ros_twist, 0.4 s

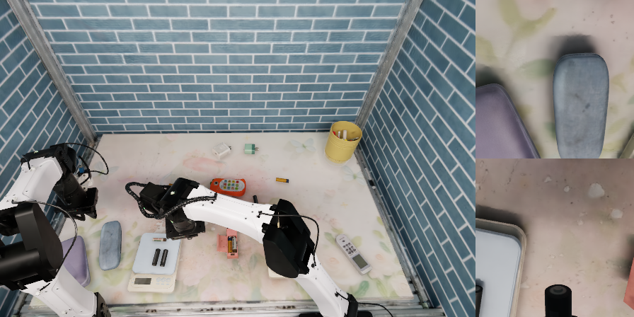R 237 95 119, 22 2 -97, 15 -99 1, 13. L 286 394 131, -2 -1 -100, 16 -99 0, 29. Camera -143 -31 866, 66 -2 -75, -3 -100 1

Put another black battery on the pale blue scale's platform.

right_twist: {linear: {x: -0.072, y: 0.068, z: -0.051}, angular: {x: -0.01, y: 0.00, z: -0.22}}
right_gripper: {position: 0.000}
left_twist: {linear: {x: 0.000, y: 0.000, z: 0.002}, angular: {x: -0.01, y: 0.00, z: -0.01}}
left_gripper: {position: 0.030}
